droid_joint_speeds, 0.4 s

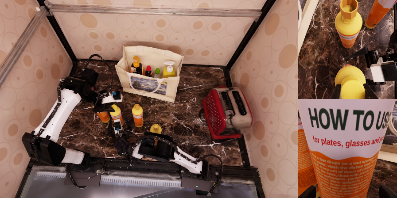R joints 84 138 64 74 63 -1, 243 152 82, 96 28 -1, 28 -96 0, 86. L joints -14 82 82 -78 31 69, 248 158 234, 5 -55 -84, -100 -8 -1, 30. Camera -119 -42 977, 50 3 -87, 6 -100 0

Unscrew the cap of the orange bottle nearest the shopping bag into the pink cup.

[0.00, 0.03, 0.02, 0.06, -0.01, -0.01, 0.93, 0.00, 0.00, 0.00, 0.00, 0.00, 0.00, 1.00]
